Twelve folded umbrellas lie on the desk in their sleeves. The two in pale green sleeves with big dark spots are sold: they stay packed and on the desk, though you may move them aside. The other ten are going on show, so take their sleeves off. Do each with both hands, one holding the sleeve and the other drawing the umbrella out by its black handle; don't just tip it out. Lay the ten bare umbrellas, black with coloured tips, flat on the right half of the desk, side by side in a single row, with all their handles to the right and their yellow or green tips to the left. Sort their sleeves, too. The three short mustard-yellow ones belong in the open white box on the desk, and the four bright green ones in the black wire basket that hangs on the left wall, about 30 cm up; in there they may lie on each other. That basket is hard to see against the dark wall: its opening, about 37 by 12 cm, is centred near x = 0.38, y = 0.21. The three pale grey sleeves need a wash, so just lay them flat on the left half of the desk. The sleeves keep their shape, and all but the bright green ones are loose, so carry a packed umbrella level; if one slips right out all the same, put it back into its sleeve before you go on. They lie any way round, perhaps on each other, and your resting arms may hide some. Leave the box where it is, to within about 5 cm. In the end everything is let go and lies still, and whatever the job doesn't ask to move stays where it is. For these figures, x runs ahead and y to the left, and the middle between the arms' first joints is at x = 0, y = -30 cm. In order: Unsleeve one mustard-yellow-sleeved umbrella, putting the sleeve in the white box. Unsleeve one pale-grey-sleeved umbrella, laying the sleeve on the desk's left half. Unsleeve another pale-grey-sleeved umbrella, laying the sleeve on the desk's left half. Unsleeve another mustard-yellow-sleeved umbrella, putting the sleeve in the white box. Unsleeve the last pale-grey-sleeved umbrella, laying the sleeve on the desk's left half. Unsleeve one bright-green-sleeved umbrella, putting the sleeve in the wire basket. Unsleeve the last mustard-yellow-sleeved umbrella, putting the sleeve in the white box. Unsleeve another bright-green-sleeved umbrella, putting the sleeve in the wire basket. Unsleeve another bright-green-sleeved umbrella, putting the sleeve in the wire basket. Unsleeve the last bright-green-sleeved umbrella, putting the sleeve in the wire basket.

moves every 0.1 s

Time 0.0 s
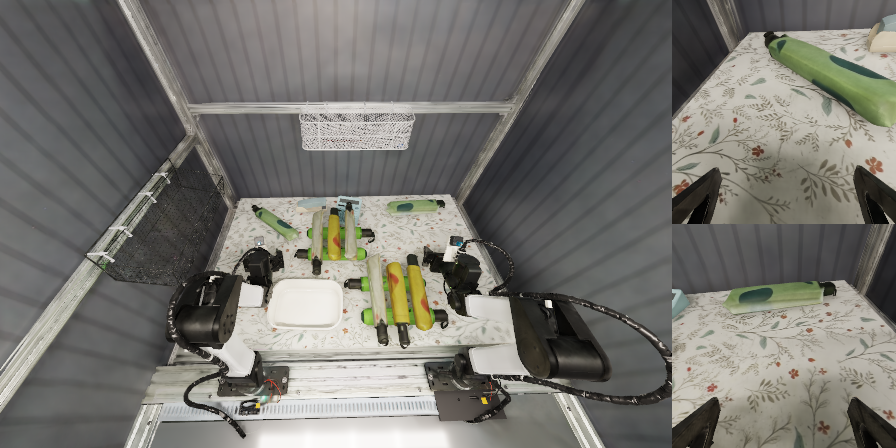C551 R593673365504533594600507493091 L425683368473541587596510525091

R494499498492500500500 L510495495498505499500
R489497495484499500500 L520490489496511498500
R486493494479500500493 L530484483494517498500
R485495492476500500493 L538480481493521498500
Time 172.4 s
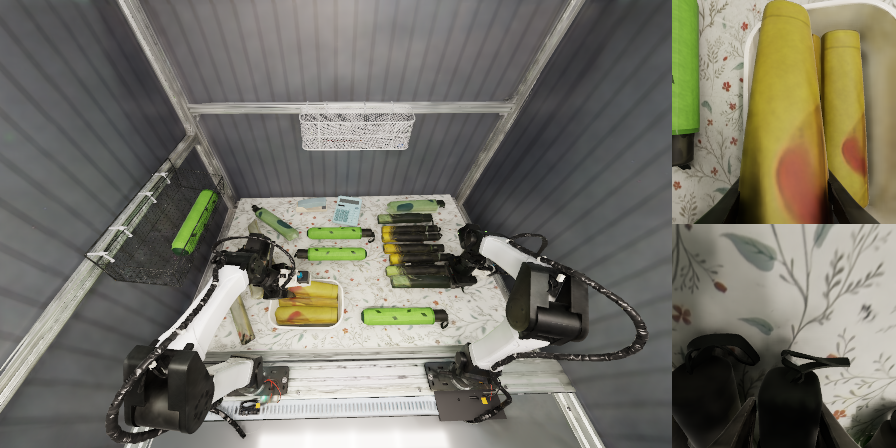C551 R602689337499600496501496400038 L463668324549586512498514401043

R500505504 L501531466482500499490
R500502504503500501490 L499531466481500497490
R500503504 L499532463480500496490
R500503503 L498533462480501495490
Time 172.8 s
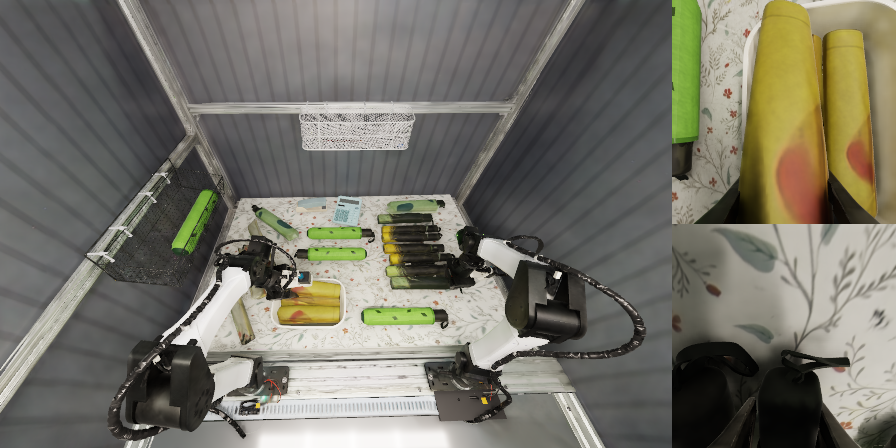C551 R602692337499600497501497400038 L465670325553584512499516401043

R500504503 L497533462480501496490
R500503503 L496533461480502496490
R500500503 L496531461480502498490
R500498503 L496528460480502500490
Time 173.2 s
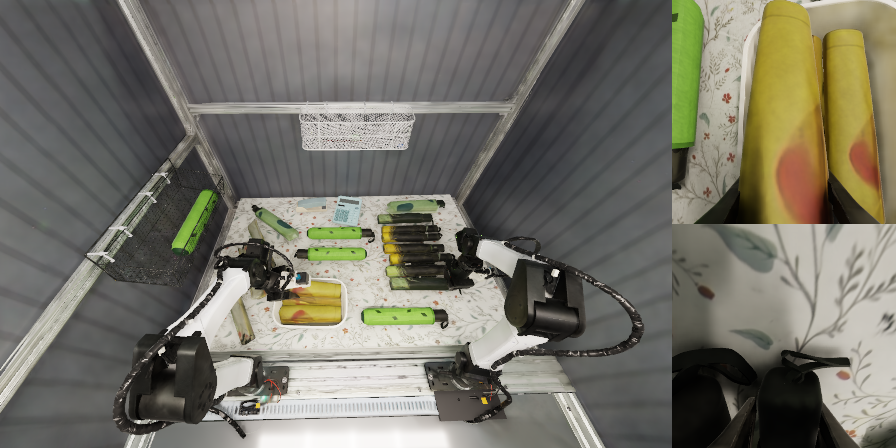C551 R602694337499600497501497400038 L465672325559580512499516401043

R500498503 L496526460480501502490
R500498503 L495526460480501502490
R500498503 L495526459480501502490
R500498503 L495525459480501503490
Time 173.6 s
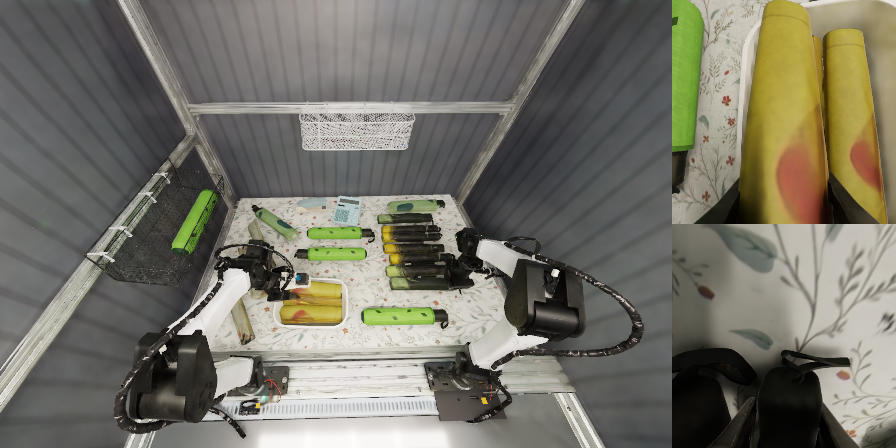C551 R602694337499600497500497400038 L466673325561579511499515401043

R500499503 L494523462481501504490
R500499503 L493519467483501505490
R500499503 L492515471485500506490
R500499503 L492512476488500506490
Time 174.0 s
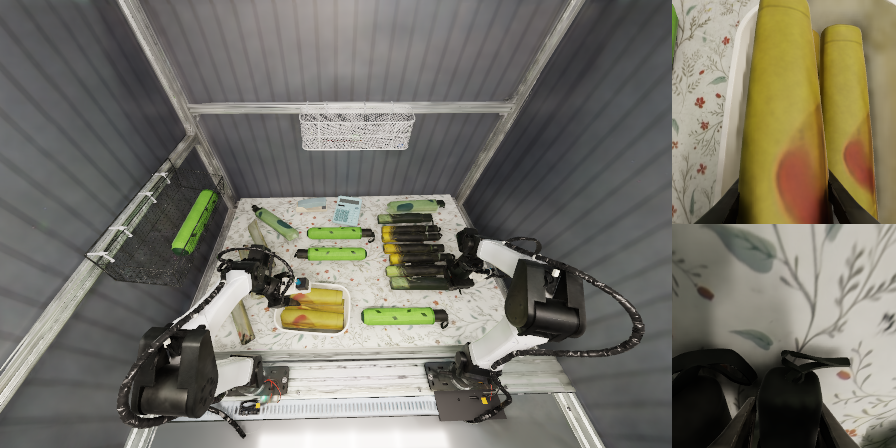C551 R602694337498600497500497400038 L466676320562578504498507400043

R500499502 L492508481491500506490
R500499502 L493507485493500506490
L493506487493500506490
L493506487493500506490
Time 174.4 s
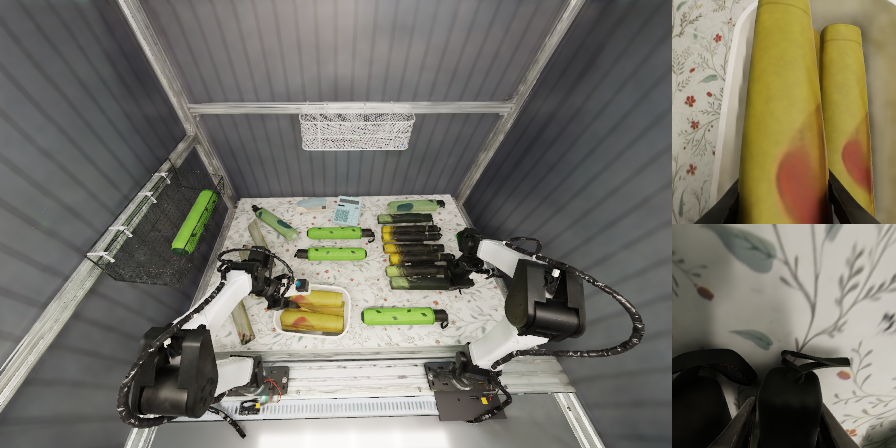C551 R602694337498600497500497400038 L466677318562579502498504400043

L493506489494500505490
L493505491495500505490
L494505494497500505490
L495504496498500504490
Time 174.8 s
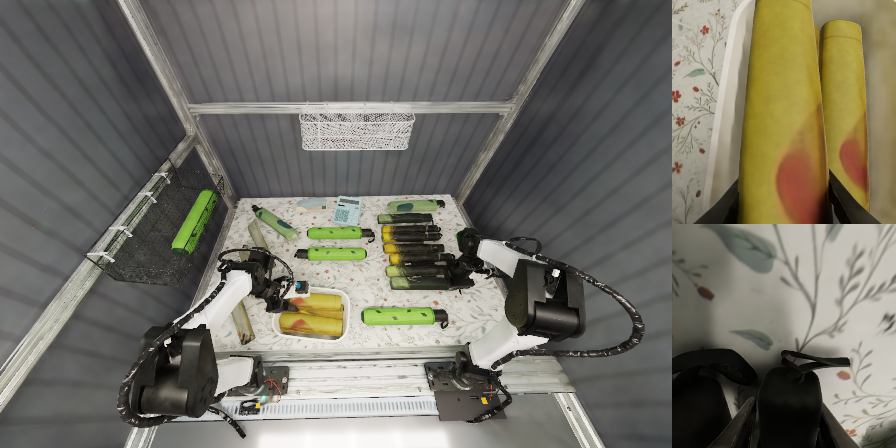C551 R602694337498600497500497400038 L465678316560580498497500400044

L496503498499500503490
L497502499
L497502499
L497502499
L497502499
L497502499
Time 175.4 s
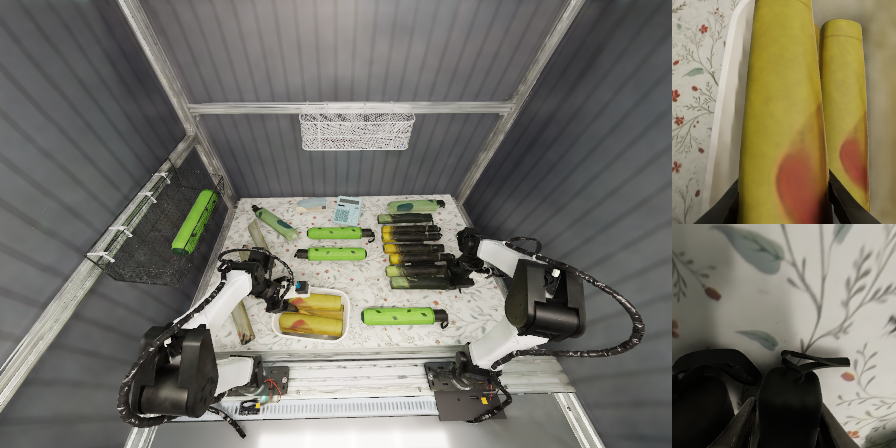C551 R602694339498600500501500400038 L465678316560580498497500400044

L497502499
R498499494 L497502499
R498499494 L497502499
R498499494 L497502499
R498499494 L498494498
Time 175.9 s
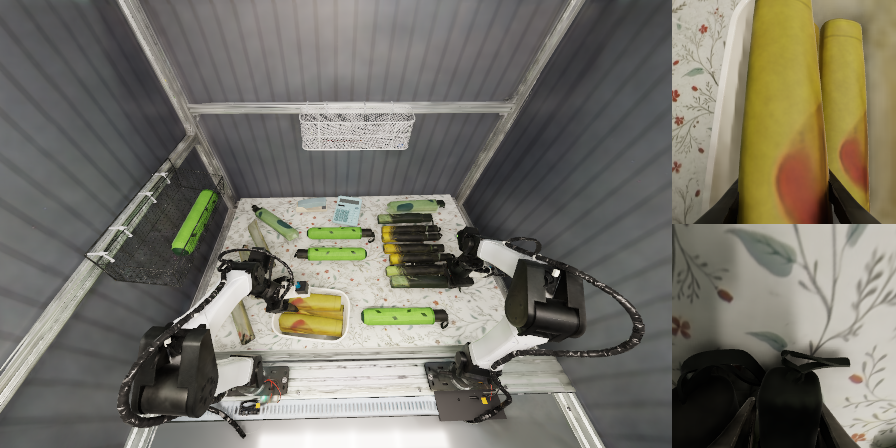C551 R602694339498600500501500400039 L465678316560580498497500400044

R499499495 L499486497
R499499496 L503487489500503502490
R499499498 L507488486501505501490
L510490485502506500490
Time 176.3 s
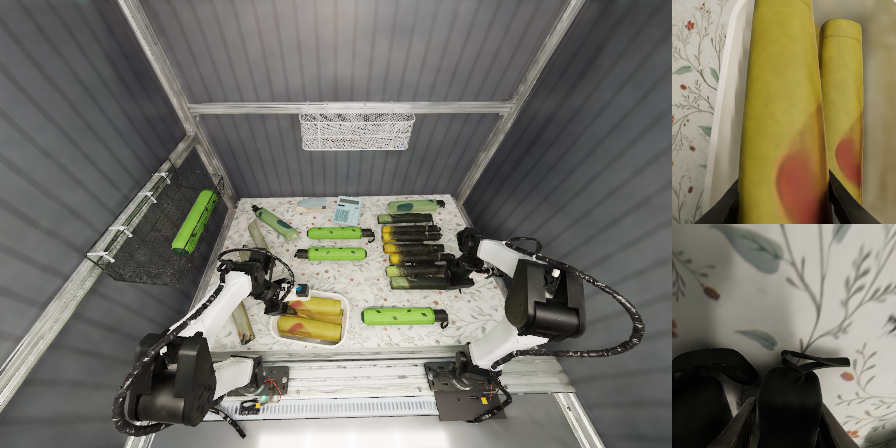C551 R602694338498600498501498400039 L465676312556583495494498400043

L511492485501506498490
L510493489501504497490
L508496493501502496490
L507499497501501496490
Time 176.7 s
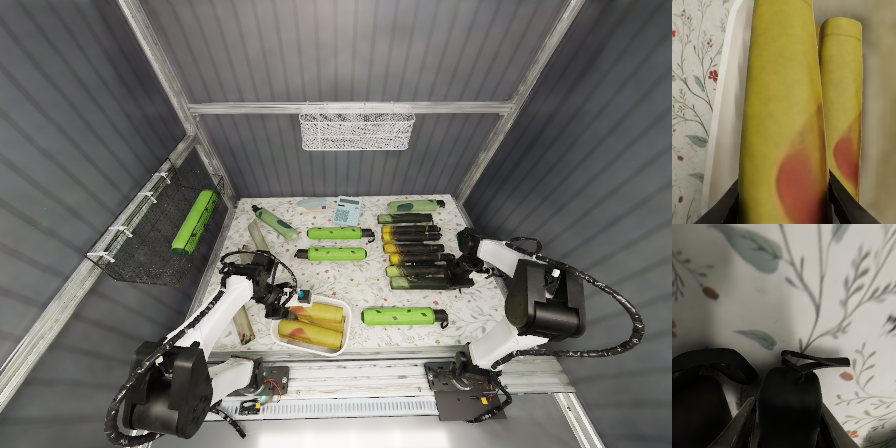C551 R602694338498600498501498400039 L466676309555583492490498401043

L507502499501501496490
L506503501502501496490
L506504503502501497490
L505504504502501497490
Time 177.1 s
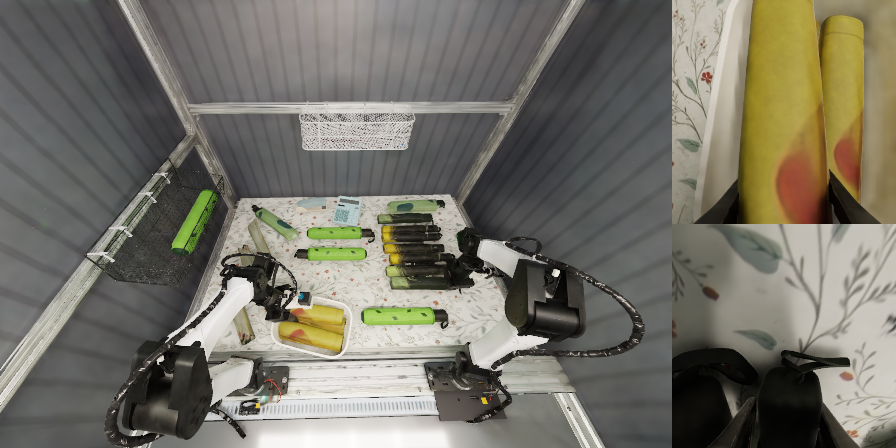C551 R602694338498600498501498400039 L466678308556583491489497401043

L505503505502501497490
L504502505502500498490
L503502504
L503501504
